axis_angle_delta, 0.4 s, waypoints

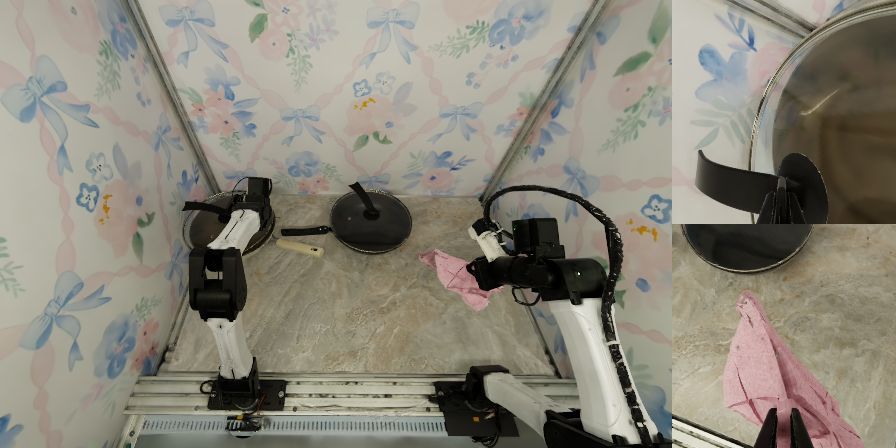R 232 -264 288, 53 19 -82, 34 -94 0, 9. L 504 423 186, 47 73 -49, 2 -57 -82, 6. Camera -118 78 882, 63 -1 -77, 1 -100 1

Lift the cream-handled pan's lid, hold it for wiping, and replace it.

right position: 0.0 0.0 -0.1; rotation: 0.41 0.63 0.66 0.2; gripper: 0.0
left position: 1.3 0.4 3.6; rotation: 0.14 -0.97 0.19 10.1; gripper: 0.0
